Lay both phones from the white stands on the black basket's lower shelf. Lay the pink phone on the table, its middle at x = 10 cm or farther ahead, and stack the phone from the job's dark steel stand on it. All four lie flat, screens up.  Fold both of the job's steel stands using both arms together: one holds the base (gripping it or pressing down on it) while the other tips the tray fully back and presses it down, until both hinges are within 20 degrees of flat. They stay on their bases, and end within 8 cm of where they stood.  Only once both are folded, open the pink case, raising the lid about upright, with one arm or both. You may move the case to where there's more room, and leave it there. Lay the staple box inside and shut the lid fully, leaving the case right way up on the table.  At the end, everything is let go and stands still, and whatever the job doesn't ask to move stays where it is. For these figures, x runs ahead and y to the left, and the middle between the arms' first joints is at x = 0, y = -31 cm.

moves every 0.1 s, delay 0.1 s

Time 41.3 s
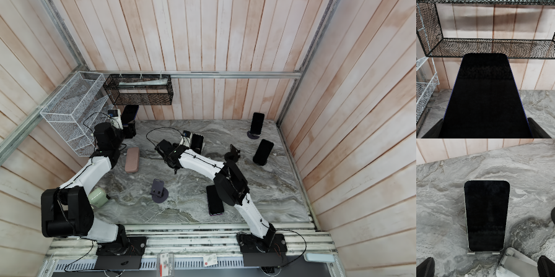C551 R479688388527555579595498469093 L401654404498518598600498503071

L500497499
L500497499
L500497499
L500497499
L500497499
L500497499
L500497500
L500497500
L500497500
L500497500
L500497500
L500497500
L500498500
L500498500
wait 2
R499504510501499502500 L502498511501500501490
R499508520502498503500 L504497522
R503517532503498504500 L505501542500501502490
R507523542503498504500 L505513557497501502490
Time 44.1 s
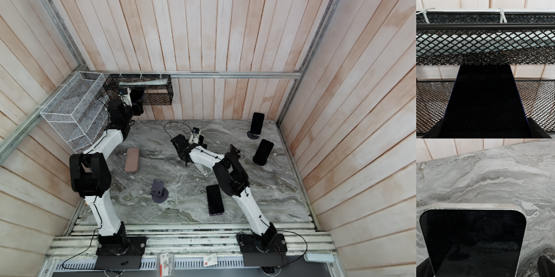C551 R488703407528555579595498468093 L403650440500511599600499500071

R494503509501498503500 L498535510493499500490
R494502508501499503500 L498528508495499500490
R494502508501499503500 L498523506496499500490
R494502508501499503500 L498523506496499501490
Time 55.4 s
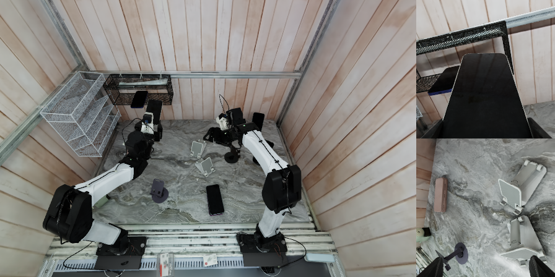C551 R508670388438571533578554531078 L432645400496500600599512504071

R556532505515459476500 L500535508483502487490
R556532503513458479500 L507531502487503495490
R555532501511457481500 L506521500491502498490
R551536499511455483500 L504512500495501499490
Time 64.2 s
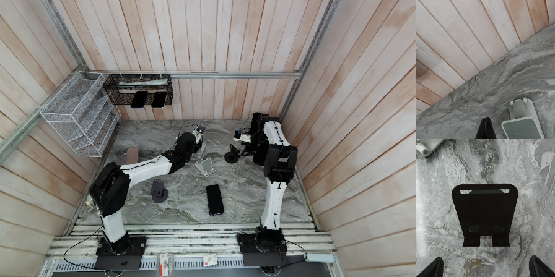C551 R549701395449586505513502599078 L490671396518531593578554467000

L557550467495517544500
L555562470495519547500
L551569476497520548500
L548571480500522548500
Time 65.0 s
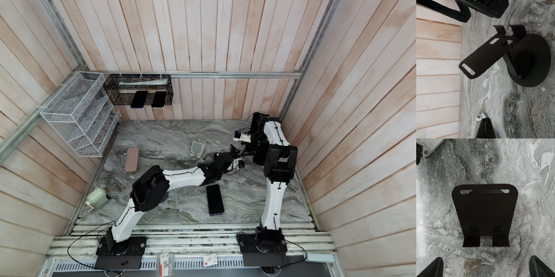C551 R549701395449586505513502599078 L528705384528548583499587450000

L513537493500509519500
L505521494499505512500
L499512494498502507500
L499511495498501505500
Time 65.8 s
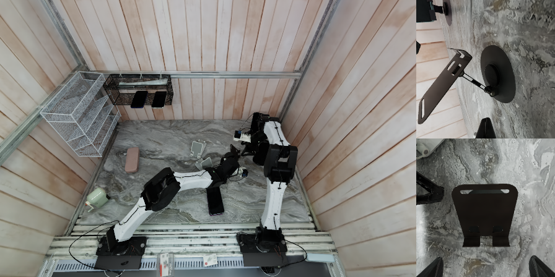C551 R549701395449586505513502599078 L531711383527551581483586452000

L498511497
L498508498
L498504500
hold
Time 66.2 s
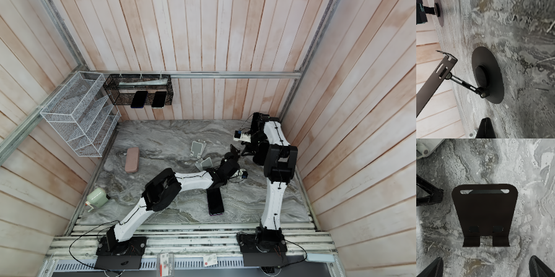C551 R549701395449586505513502599078 L531714382526553580480584450000

hold
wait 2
R496506501 L501502505
R492512501 L503506509
R488519503 L507512516
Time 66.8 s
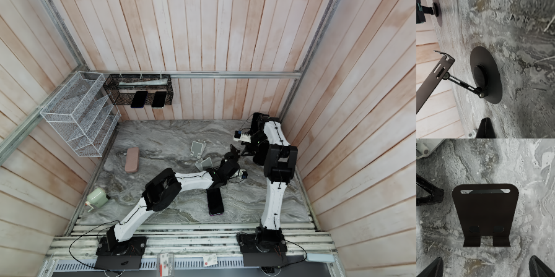C551 R549703394449586504513503599078 L531715382526553580480584450000

R484522505 L509516521
R484521508 L508514521
R486520509 L505511520
R490517509503501499500 L502507513
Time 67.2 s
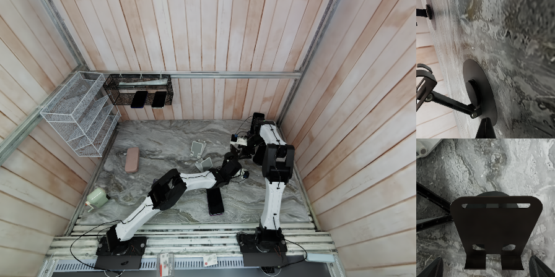C551 R544708394449586503512503599078 L534721387525553581482585450000

R492516508 L502505507
R494513507 L502506503
R497509506 L502506503
R498507505 L502509501
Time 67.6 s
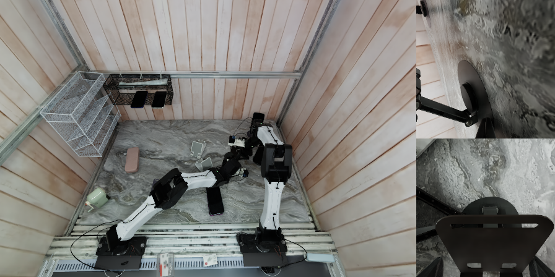C551 R543711395449586505512501599078 L534722389525553581482585450000

R499507504 L501512499
R499506503 L501512499
R499506502 L499512500
R499506502 L498512500
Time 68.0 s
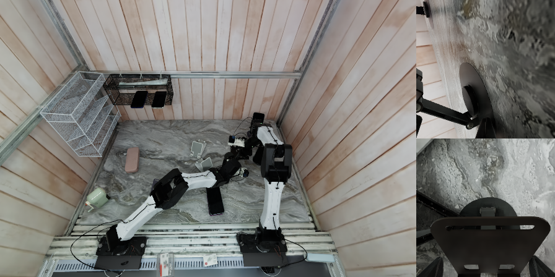C551 R543711395449586506513501599078 L535722389526552581483586451000

R499506501 L497512500
R500506500 L497512500
R501506500 L497512499499501502500
R501506499 L497512498498501503500
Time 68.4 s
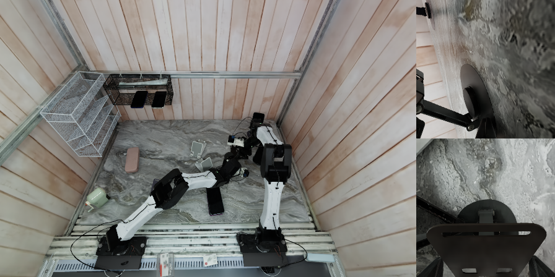C551 R542711396449586506513501599078 L535722389527551582484586452000

R501506499 L497511497498501503500
R501505499 L497511497498501503500
R501505499 L497511497498501503500
R501504499 L497510497498501503500
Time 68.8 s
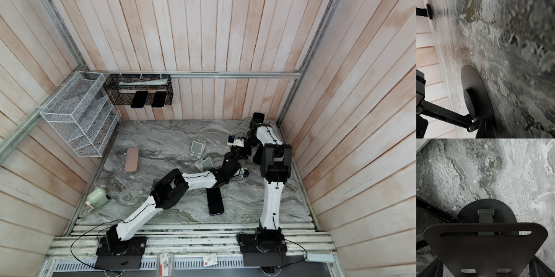C551 R542712396450586506513501599078 L535722389527550582484586453000

L496510497497500503500
L496510497497500503500
L496510497497500503500
L496510497497500503500
L496510497497500503500
R500500500500500501460 L497510497498500503500
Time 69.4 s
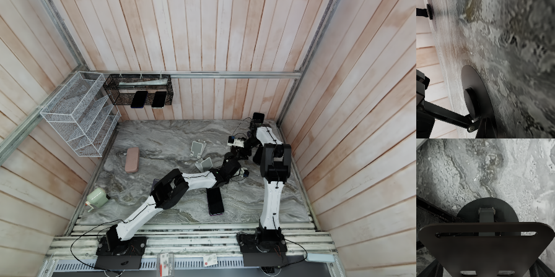C551 R542713395450586505513502599078 L535722389527550582484587453000

R500499500500500501460 L497510498498500503500
R500499500500500501460 L497510497498500503500
R500499500500500501460 L497509497498500503500
R500499501500500500460 L496509498498500503500
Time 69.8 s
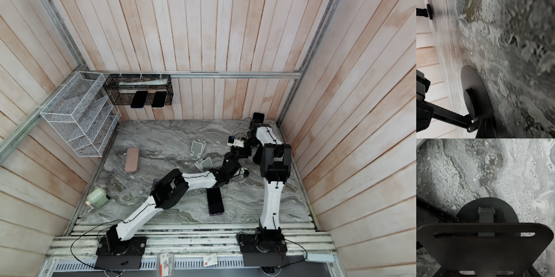C551 R542713396450586505513502599057 L535722389527550582484587453000

R500499501500500501460 L497509497498500503500
R505503498498500493490 L495517496497501504500
R510506496496501486490 L493524495496501506500
R513508494494501477490 L490531493494501508500
R517510492492501469490 L488537491493501509500
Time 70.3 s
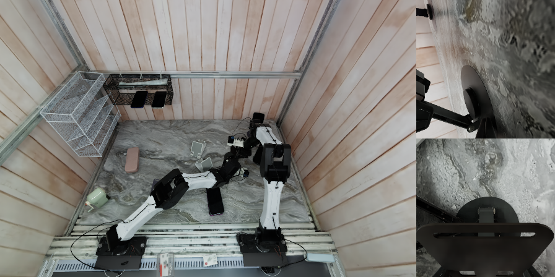C551 R542713396454589505513502599057 L535722389527550582484587453000

R518512491491501465490 L488537491493501509500
R519514490490501464490 L488537491493501509500
R521519487489500464490 L488537491493501509500
R523524485488501464490 L488537491493501509500
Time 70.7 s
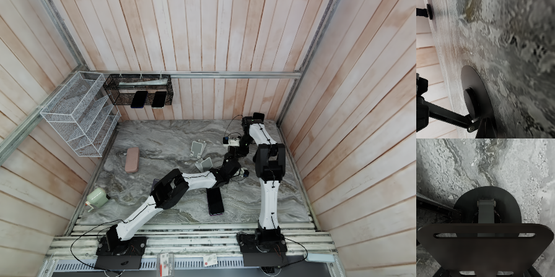C551 R543712396479598501513502599057 L535722389527550582484587453000

R523531485488501465490 L488537491493501509500
R523537485487500465490 L488537491493501509500
R521543486488500469490 L488537491493501509500
R519550486488499473490 L488537491493501509500
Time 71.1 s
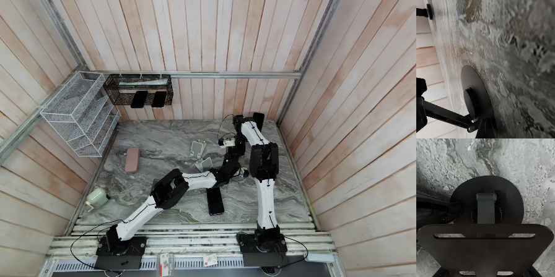C551 R543712395501600498513502599057 L535722389527550582484587453000

R518554484488499479490 L488537491493501509500
R513553485489499484490 L488537491493501509500
R508548485490500489490 L488537491493501509500
R504543485490500492490 L488537491493501509500
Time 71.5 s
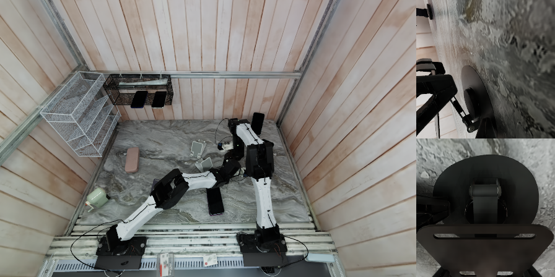C551 R547719395516599496513502599057 L535722389527550582484587453000

R502540484490500494490 L488537491493501509500
R501539484490500495490 L488537491493501509500
R500541483489500495490 L488537491493501509500
R499543482489500495490 L488537491493501509500
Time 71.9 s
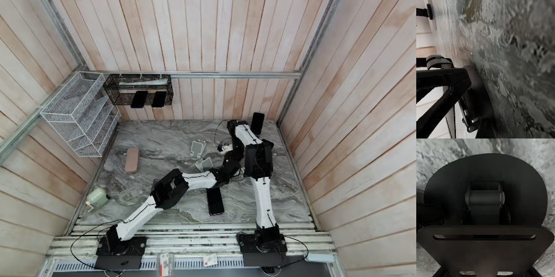C551 R547721395518598495514502599057 L535722389527550582484587453000

R499546482488499494490 L488537490493501509500
R498548481488499494490 L488537491493501509500
R498548481488499495490 L488537491493501509500
R498549479487499496490 L488537491493501509500
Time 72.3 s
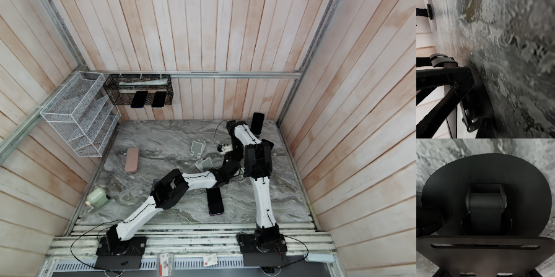C551 R548721395520598494514503599057 L535722389527550582484587453000

R498549478487499496490 L488537490493501509500
R498549478487499496490 L488537491493501510500
R498549478487499496490 L488537491493501510500
R498549479487499496490 L488537491493501510500
R498548479487499496490 L488537491493501510500
R498549478487499496490 L488537491493501510500
R498549478487499497490 L488537491493501510500
R498549479487499497490 L488537491493501510500
R498548479487499497490 L488537491493501510500
R498535485491499498490 L491526493495501507500
R499522490494500499490 L494516496497500504500
R500512494497500499490 L497508499499500502500
R500502499500500500490 L499500501500500500500
R500502499 L498496500
R500503499 L497493498
R500503499 L491483488499498498500
R500503499 L484473478498497497500
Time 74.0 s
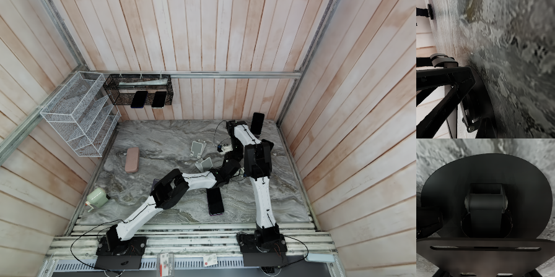C551 R548721395520598494514503599057 L535722389528549582485587453000

R500503499500500500514 L470463466494493494500
R500503499500500500513 L463452459491490489500
R500500500500500500512 L500500500500500500500
R500500500 L500500500500500500500
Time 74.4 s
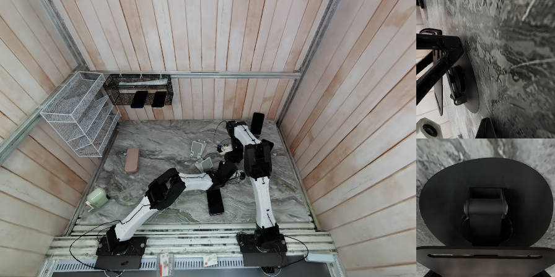C551 R547722395520598494514503599069 L524723380523558578483582445000

L520499514505502497500
L516499510503502497500
L515500509
L509501505
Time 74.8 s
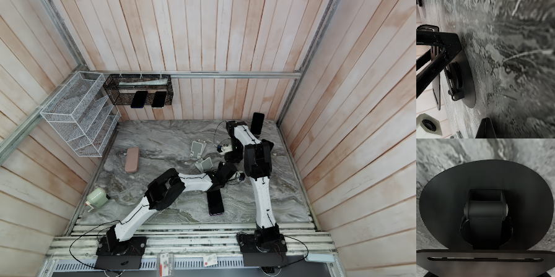C551 R547722395519598495514503599069 L529723384525553581485585449000

L503501501
L503501501
L503501501
R500492497499500500500 L502496500499501501500
R500486494497500500500 L501491499
R499475494 L500479498498501502500
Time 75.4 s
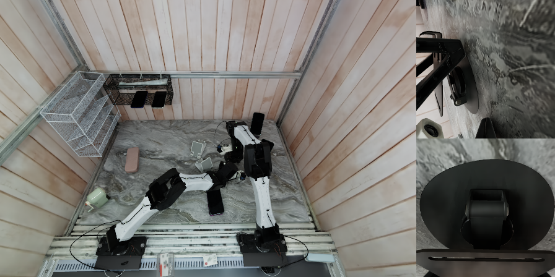C551 R547722394520598493514504599069 L530723384525553581485585449000

R498465497 L499467497
R497467499500500500500 L499453494
R496472500501500500500 L500439492
R497484497 L504429494503500496500
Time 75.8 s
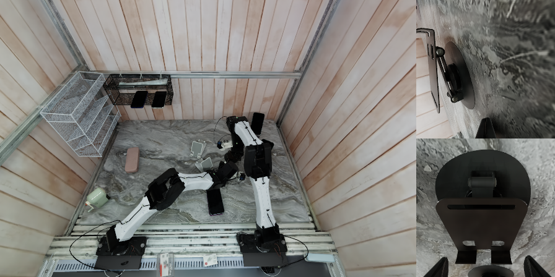C551 R547712396519598496514502599069 L527723382521560577478580444000

R498491497 L509419498506499491500
R500495497 L515420502509499488500
R500495498 L518420506510499485500
R500495500 L520420509511498483500
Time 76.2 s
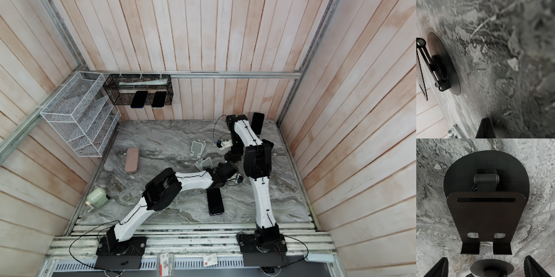C551 R546711395519598495514503599069 L524723378517565574471575440000

R499496500 L521419511512498482500
R499496500 L521420512512498482500
R500498500 L521420512512498482500
L520423512512498482500
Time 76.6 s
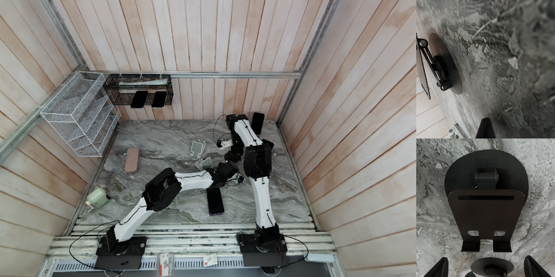C551 R546710395519598494514503599069 L526719379519564574473576441000

L515436510510498485500
L508457508508498490500
L502480505505498495500
L499498502
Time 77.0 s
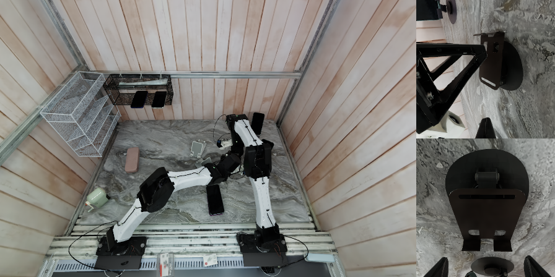C551 R546710395519598495514503599069 L530701381526554580485584448000

L498506500
L498508499
L499508499
L499508499
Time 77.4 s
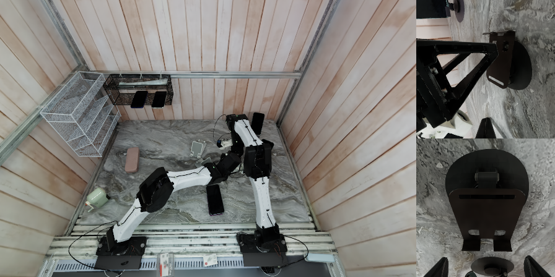C551 R546710395519598495514503599069 L530701382526553581486585449000

L499508499
L499508499
L499508499
L499508499
L499507499
L499507499
L499506499
L500505499
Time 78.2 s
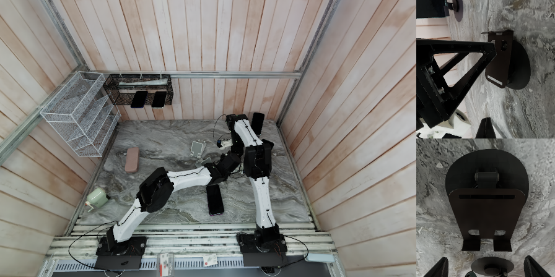C551 R546710395519598495514503599069 L530702381525553581485585449000

L500504500
L500503500
L500503500
L489497490495495496500
L478493479491490491500
L460481464486485485500
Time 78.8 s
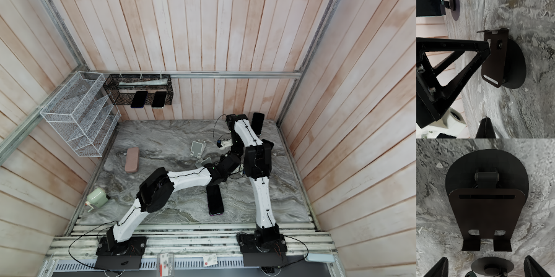C551 R546710395519598495514503599069 L527706379523557579487582445000

L448457454484480479500
L441440452485477474500
L440438453486476472500
R491491495505493505460 L434456453484475474500
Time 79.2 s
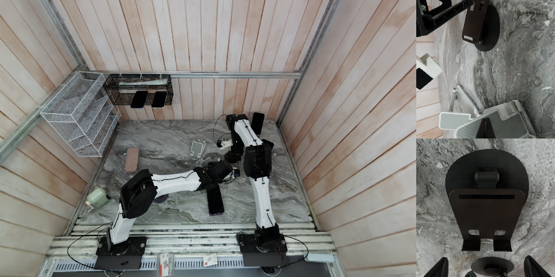C551 R546710395519598495514503599069 L511695365520563575514574434000

R482482490510486511460 L429475452481476477500
R469468470514476517460 L425488452479476479540
R457452462521469522470 L424491451479475480540
R446452456524466524480 L424493453480474479540
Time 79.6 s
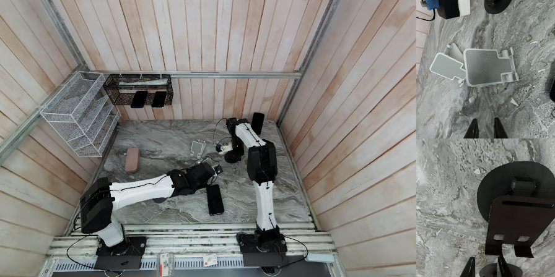C551 R541706383509600501498499600002 L489688350518571569545556431040

R439460456524465525500 L423497454480474480538
R433477457522464524500 L421505457479473481530
R430489458521464524500 L422511458479474482511
R425495462522464524500 L428517463479476483500
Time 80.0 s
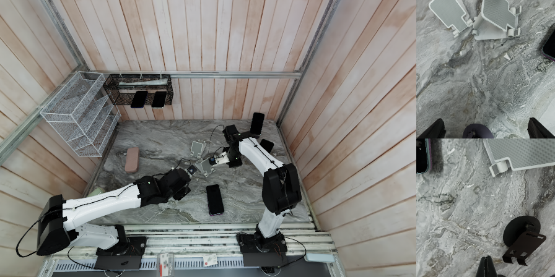C551 R524697363484597518466477591000 L466686338518577562572532439077

R421494467523464525500 L433521466480478484500
R415494474525463527500 L441526475482480485500
R412495477526463528500 L447530481483482486500
R412498480526463528500 L457530487486484490500
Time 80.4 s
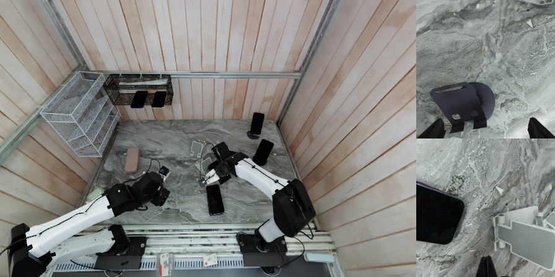C551 R501700349457588522442455568000 L445693332517582555590510457077

R412498483526464529500 L466527491488487493500
R414499488526465529500 L483517492492494495500
R417504490524466528500 L494508493495499496500
R422510492523467526500 L501501494498502497500
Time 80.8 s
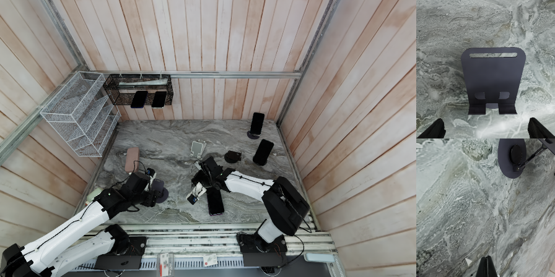C551 R478707341433573515435433536000 L436700331514586550595502469077

R426510493522467526500 L502499495499502498500
R439510494517473522500 L501499495
R449506496514479518500 L500500496
R463490500511486516500 L499500496
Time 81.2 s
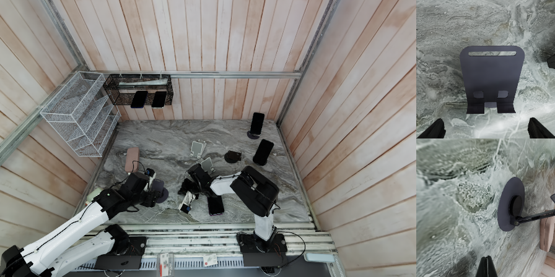C551 R462719337422563502438423512000 L437699331516585550595501469077

R475482502509491513500 L499502496
R485481503507495511500 L499502497
R490485502505496508500 L498502497
R491487502504497507500 L498502498
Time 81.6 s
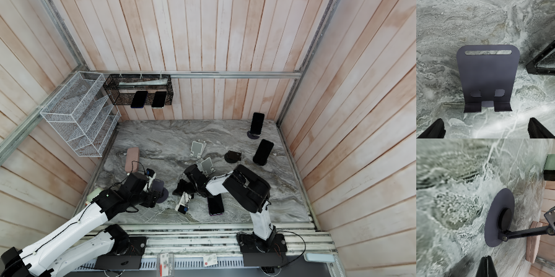C551 R457718337419558500442419506000 L437699330517585549595500468077

R492488502504497507500 L499501499
R493490502503498506500 L499501499
R495493502503499504500
R497496501
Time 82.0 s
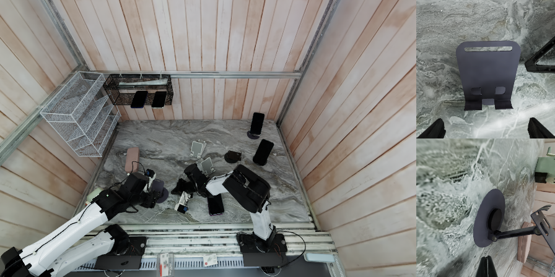C551 R455715337416554500446416502000 L437699329517586549595500467077

R499499501
hold
hold
hold
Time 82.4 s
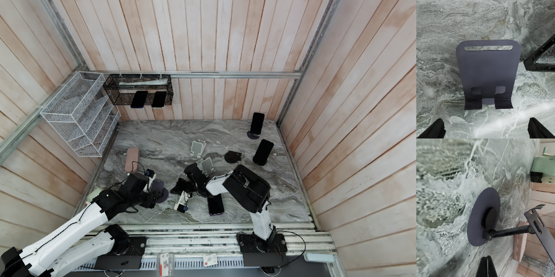C551 R455714338415553500447415501000 L436700329517586549595500467077

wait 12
R497505500 L502505505
R493508499 L504511509500499500500
R486513499 L507517513501498499500
R482515500 L509519517502498499500
R482511502 L508517519503498498500
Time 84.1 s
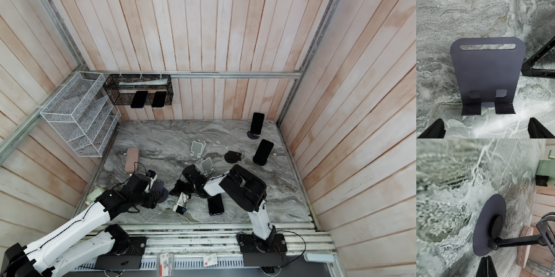C551 R452719336417555499445417501000 L437705330515587547595501467077

R484507504500502502500 L508512521504498497500
R489503505500502503500 L507507519505498497500
R493502505500502503500 L508505517505499497500
R497504504500502503500 L507501513504500497500
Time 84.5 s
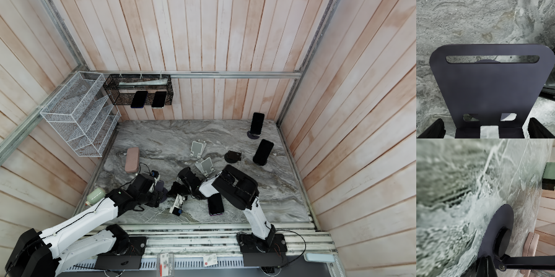C551 R448722336416555499445416500000 L438710334514587547595501469077

R499506502 L505499510503500498500
R502510501 L504498507503500498500
R505513500 L503498505
R506513499498502499500 L503499504
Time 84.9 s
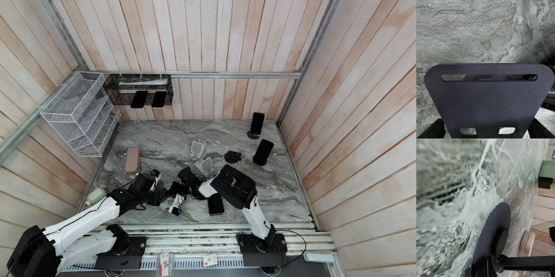C551 R447722337414552500448414498000 L439711335515586548595501469077

R507513499497502498500 L502499504
R508514498496502497500 L502499503
R509514498496502497500 L501500502
R509513498496502497500
